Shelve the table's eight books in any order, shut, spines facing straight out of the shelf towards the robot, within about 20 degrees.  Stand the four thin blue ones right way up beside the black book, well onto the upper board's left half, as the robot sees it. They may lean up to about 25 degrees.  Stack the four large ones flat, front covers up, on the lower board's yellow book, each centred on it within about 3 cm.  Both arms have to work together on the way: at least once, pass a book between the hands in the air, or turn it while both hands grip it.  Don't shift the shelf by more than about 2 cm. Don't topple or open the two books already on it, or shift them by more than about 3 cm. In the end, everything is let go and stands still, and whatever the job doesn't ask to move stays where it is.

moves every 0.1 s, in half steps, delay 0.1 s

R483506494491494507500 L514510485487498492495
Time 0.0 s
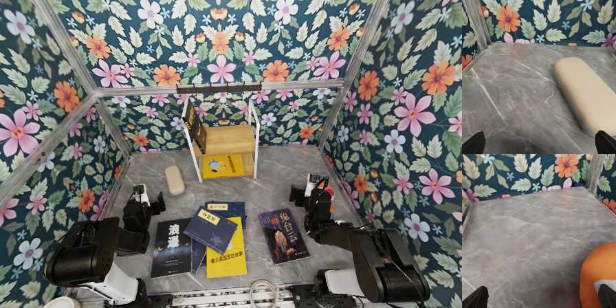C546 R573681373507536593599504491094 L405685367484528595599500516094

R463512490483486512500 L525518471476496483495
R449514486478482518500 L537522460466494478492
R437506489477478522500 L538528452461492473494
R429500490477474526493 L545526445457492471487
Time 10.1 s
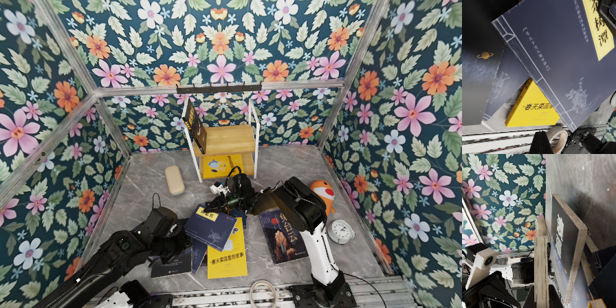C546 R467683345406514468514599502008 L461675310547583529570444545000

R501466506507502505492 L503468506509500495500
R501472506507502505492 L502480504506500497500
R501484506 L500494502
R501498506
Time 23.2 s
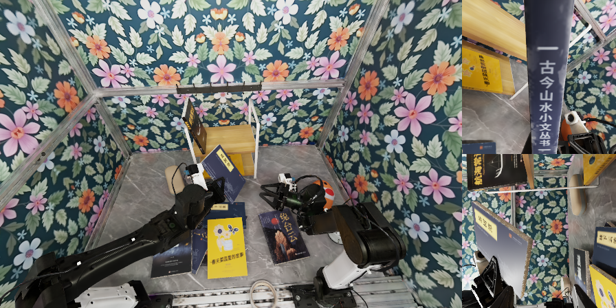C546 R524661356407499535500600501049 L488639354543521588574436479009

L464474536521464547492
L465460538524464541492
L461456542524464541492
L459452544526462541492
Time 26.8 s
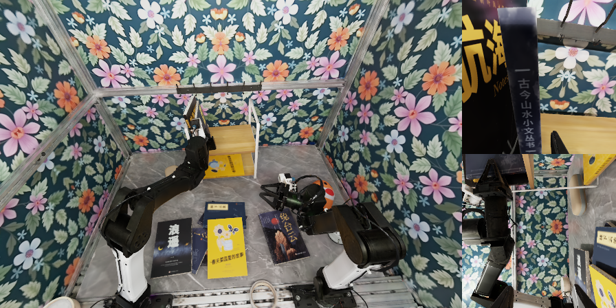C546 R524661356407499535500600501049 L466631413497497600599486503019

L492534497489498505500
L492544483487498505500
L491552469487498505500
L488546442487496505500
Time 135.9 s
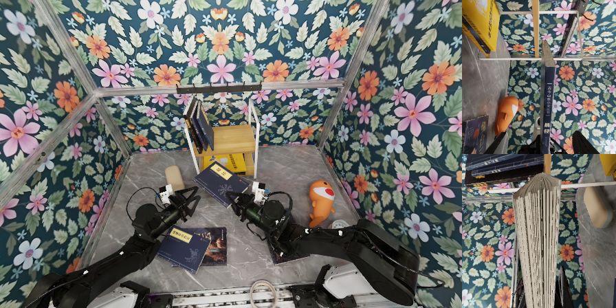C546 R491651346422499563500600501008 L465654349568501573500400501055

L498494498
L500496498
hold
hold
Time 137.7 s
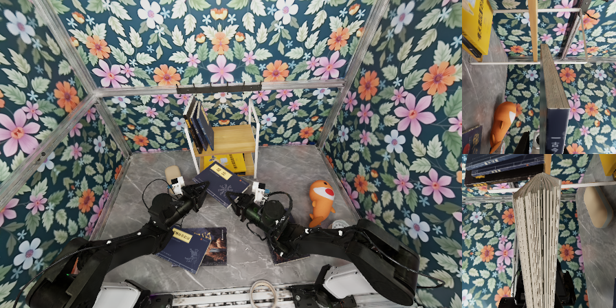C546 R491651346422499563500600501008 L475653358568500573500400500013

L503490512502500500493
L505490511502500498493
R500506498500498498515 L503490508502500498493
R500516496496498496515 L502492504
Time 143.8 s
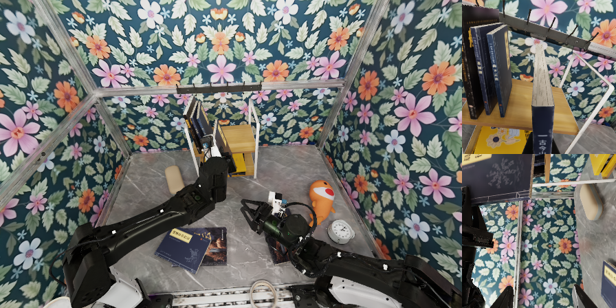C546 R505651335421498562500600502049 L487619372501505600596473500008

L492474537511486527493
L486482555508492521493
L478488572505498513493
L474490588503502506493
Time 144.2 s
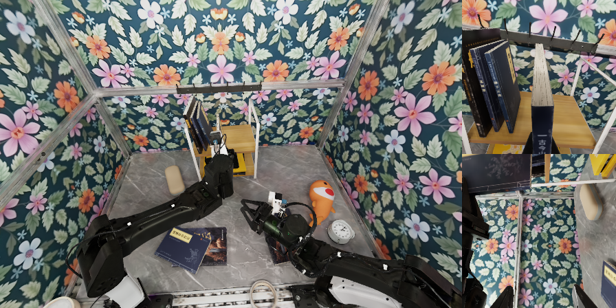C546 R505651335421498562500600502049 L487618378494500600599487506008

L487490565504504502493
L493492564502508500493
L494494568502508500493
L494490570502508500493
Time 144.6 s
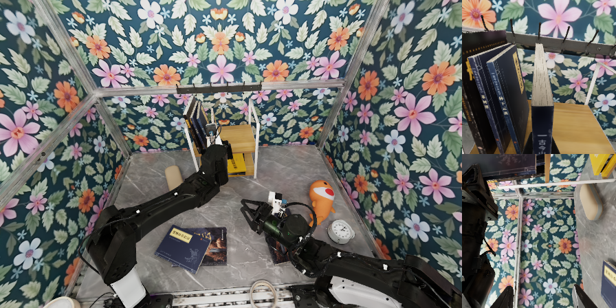C546 R505651335421498562500600502049 L482619389492499600599488508008

L483498577500506502493
L481504580500506502493
L486504571498506502493
L484506571498506502493
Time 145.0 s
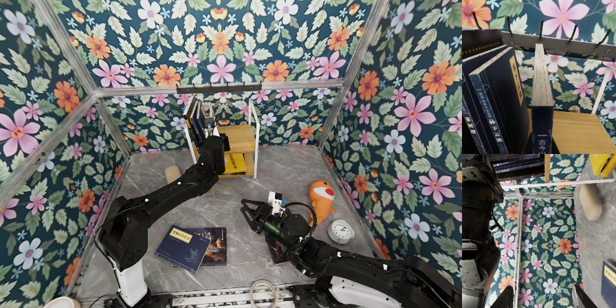C546 R505651335421498562500600502049 L479621401491499600599488508008

L482506568498506502493
L484498557502504500493
L485496543504502498493
L493504523500504500493
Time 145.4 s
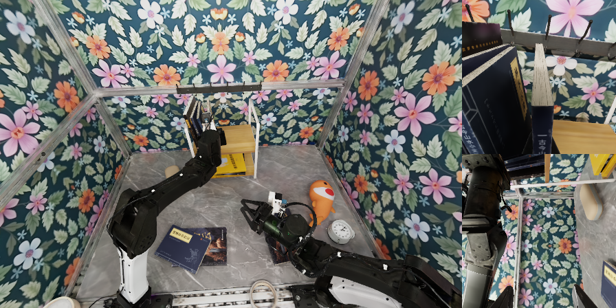C546 R505651335421498562500600502049 L475624411491499600599489509008

L499508512500504500493
L499510508
L497510508498502502493
L497512508
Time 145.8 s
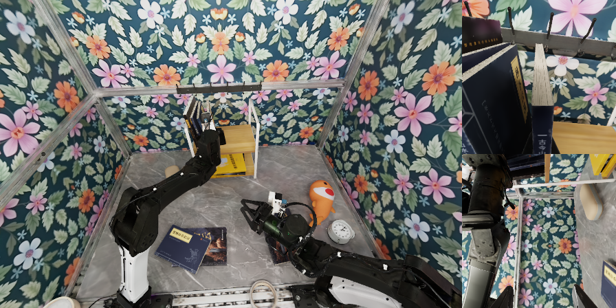C546 R505651335421498562500600502049 L475624412491498600599488509008

L497512508496502504493
L497512508496502504514
L497512508496502504511
L497512508496502504509
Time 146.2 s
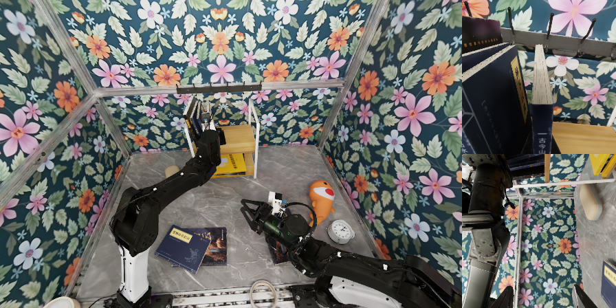C546 R505651335421498562500600502049 L475624412491498600599488509014

L497514508494502503500
L499516506494502503500
L502514504494502503500
L506526487491500505500
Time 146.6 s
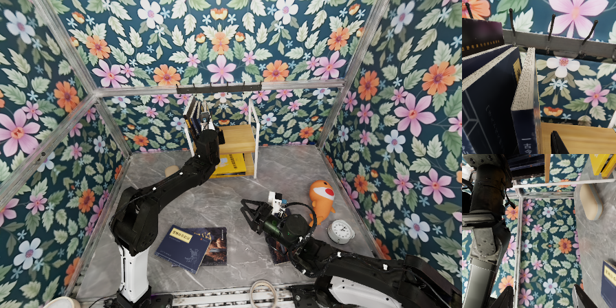C546 R505651335421498562500600502049 L474624413491498600599488508019

L507534471491498505500
L507538442489498505500
L501530418491496505500
L498490415
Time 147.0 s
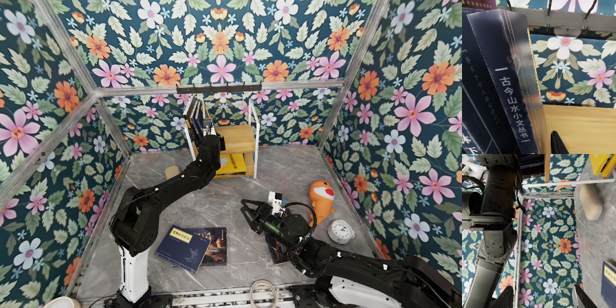C546 R505651335421498562500600502049 L475635410492506600599494508019

L494444415509494495500
L488426424513492491500
L486432428513492491500
L486448442511492493500
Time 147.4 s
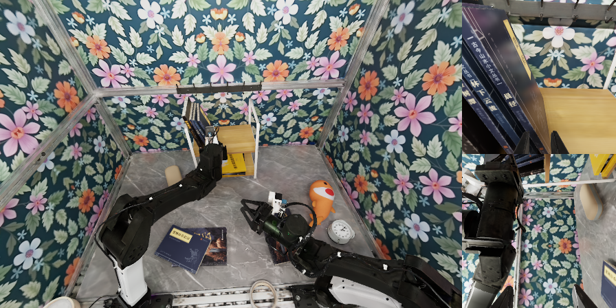C546 R505651335421498562500600502049 L478633399493507600600495507019

L490440447511494491513
L492426447513496489513
L489430452511496491508
L486444462509496493500
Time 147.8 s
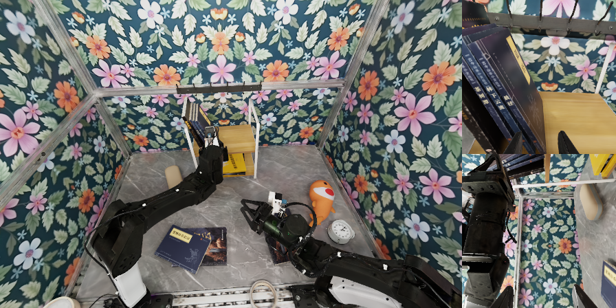C546 R505651335421498562500600502049 L479628394494503600600492506031

L483466476505494494500
L484482482502494498500
L486484482
L486486482
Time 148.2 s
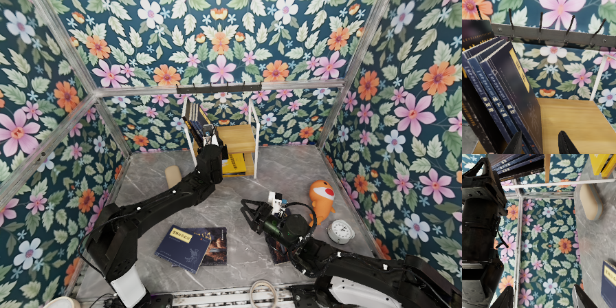C546 R505651335421498562500600502049 L479624392494501600599490506031

L488486485
L491488487
L497494494
hold
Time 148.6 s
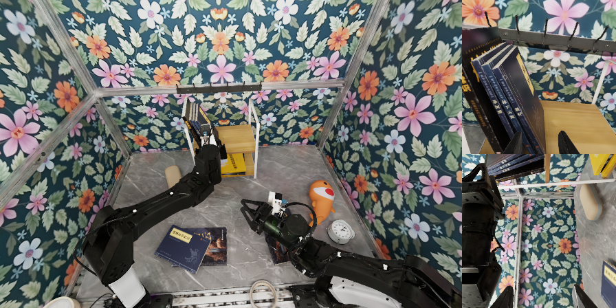C546 R505651335421498562500600502049 L477621390491500600599489509031

L502508502
L502506502
L502504502
L502504502
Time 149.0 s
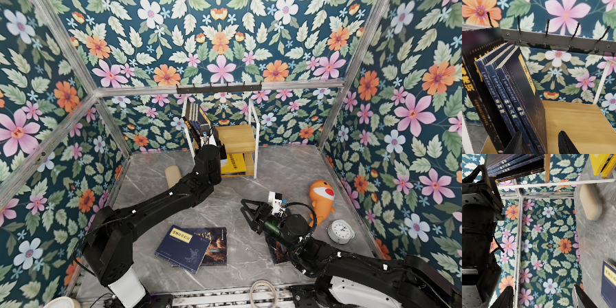C546 R505651335421498562500600502049 L476621390491500600599489509031

L502502502
L502504502
L502502502
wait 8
R495492509507500493500 L497518490493504493500
R490486521514500483500 L490532479483506486500
R482478530521498476500 L484544468478508479500
R476466534525496475500 L476536459477508471500
R475466539528496469492 L465534450476504467495
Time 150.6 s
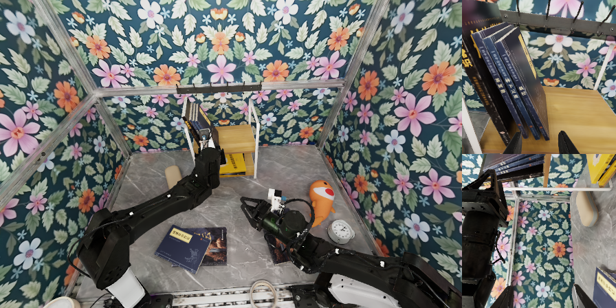C546 R504650338422501563507599508049 L476628387494509599599488507031

R477476544528496465492 L456540445472502467495
R482486538522496468495 L459540453473500473500
R480488538522496466495 L453546454471498473500
R479486542524498465495 L451554450469498470500
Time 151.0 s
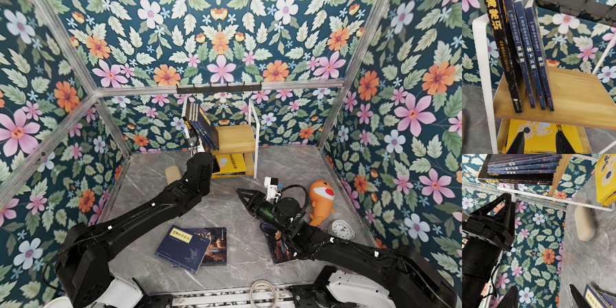C546 R501647345423504563521596519041 L471633379498522597597477507027

R480484538522498468500 L457550455473498475500
R481484542522498466495 L459548449471500475494
R483484544524498465495 L462550445469500472494
R484486538520498470500 L469544452475500475500
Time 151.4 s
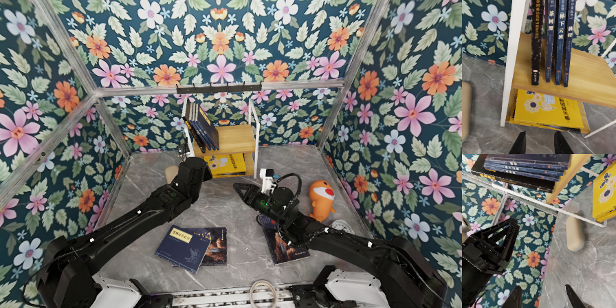C546 R499646352424510564536589529034 L465640372502536593594468511023

R485486543520500468495 L468548446473500475500
R485486547522502464495 L466550442469502472500
R487484541520502470500 L469544452474500477500
R489482547522504466500 L468544448473500475494
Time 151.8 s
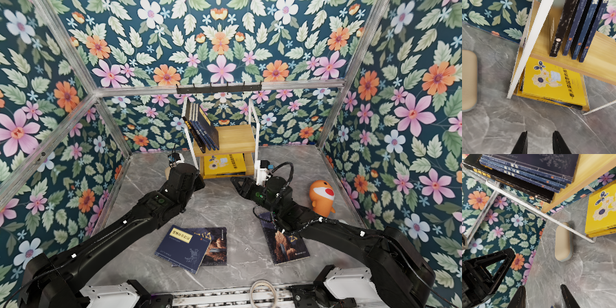C546 R496645358426515565549579537028 L460648364508549587590460515022

R492484553522506462500 L470550442469502474494
R494486550518506468500 L475544451472502479500
R494486550520506466491 L474546447472502477500
R492486549522506464491 L474550443471504475500
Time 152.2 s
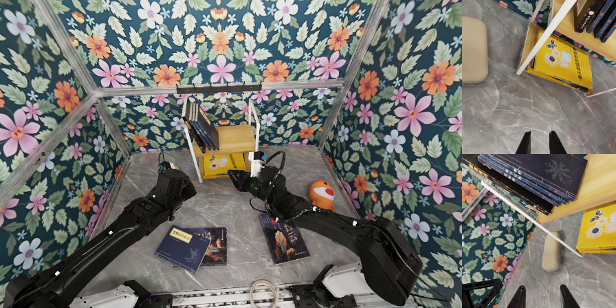C546 R494643365429519568560566545026 L455654357514559580586453519016

R491486543518506470495 L474546449474502479500
R492484549520506468495 L474544447472504479495
R494484552522506464500 L477546441470508479495
R495484546518506470500 L480542449474506481500
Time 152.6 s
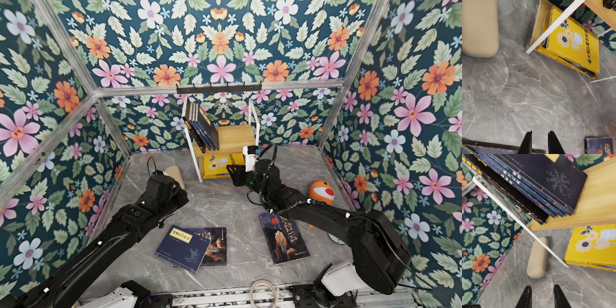C546 R492643371432522570569552550017 L450660350521567571582448524013

R493482547520506466500 L478546443472506481500
R492482551520504464500 L479550439470510477500
R493484545518504470500 L480544447474508481500
R495486548520504468493 L480546443472510481500
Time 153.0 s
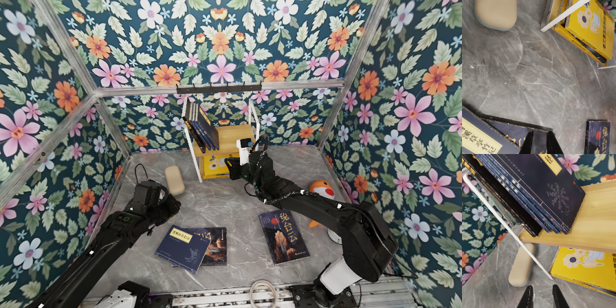C546 R489641379436525573576536554016 L444667342528573562576444532012

R495486548520506464493 L485550440470512479500
R493484543518506470500 L484546446474510481500
R493480547520506468500 L481548439472510481495
R492482551520504468500 L481546435472514477495
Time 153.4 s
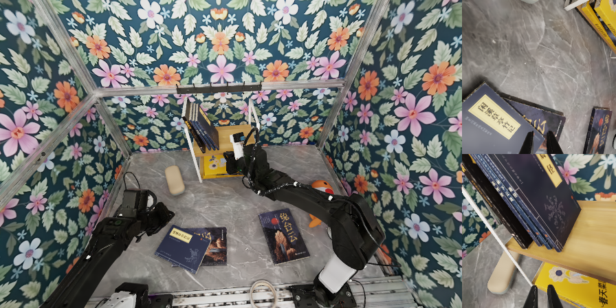C546 R488640384440526576580520556008 L439673336535578553572442538012

R493484543515504474500 L484538446476512481500
R491490547513502477500 L480546445474508483496
R488492551510500481500 L476552447472504485500
R486492549508500485500 L473552453473500489500
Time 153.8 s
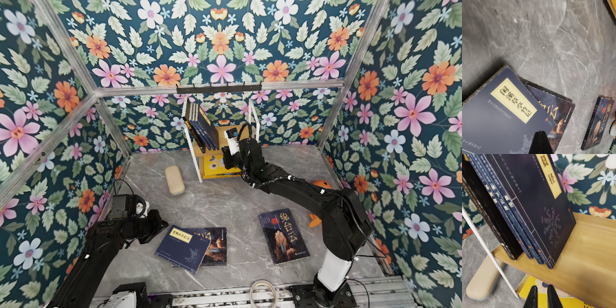C546 R486639391443527578582505557008 L435679329542580544568441543000

R485500559505500491492 L490536463481504492500
R484508569503498494492 L507514477489508493500
R486504555 L512506483493506493500
R489510559 L510506485493504493500
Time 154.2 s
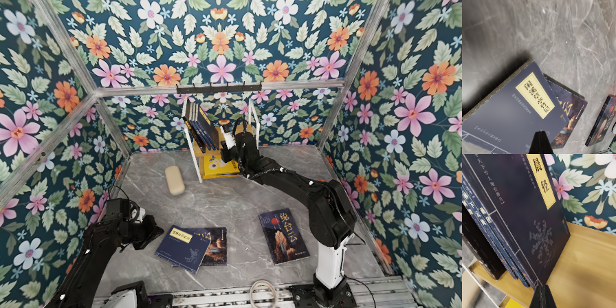C546 R484640402446527580582497557000 L430684325544582537566443549000

R487510561 L510504487495502493500
R484498549 L507504489494502495500
R487506547498498504500 L505504491494500495500
R487514547496498504500 L503504492
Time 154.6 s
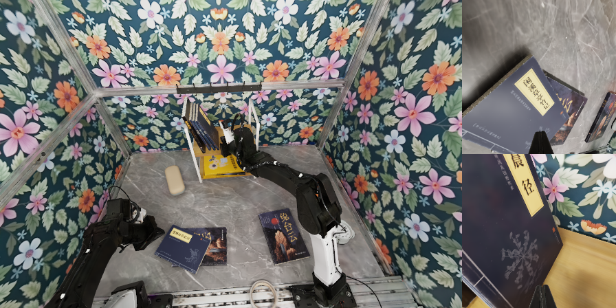C546 R483644412446527580582497556000 L431684324545582536566442549000

R480512550 L503504494
R480518550 L500504496
R471514523
R458502499496494502500
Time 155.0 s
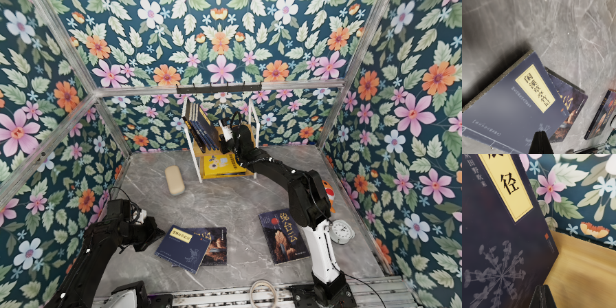C546 R481647420446527580583497556000 L431685323546582534565442550000

R453492485498492504500
R448484478498492504500
R446488478498492504500
R452494482498492504500
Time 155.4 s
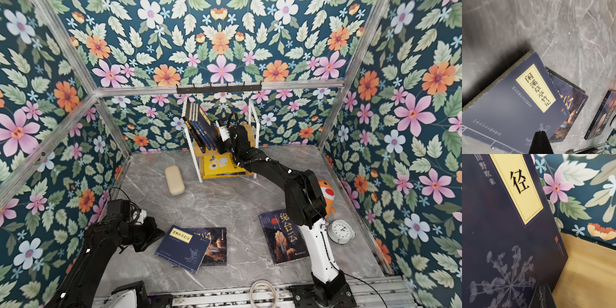C546 R477647419445526579581497558000 L431685323546582534565442550000

R455500485496494504500
R455502485496494504500
R450502482494492503500
R446502478494492503500
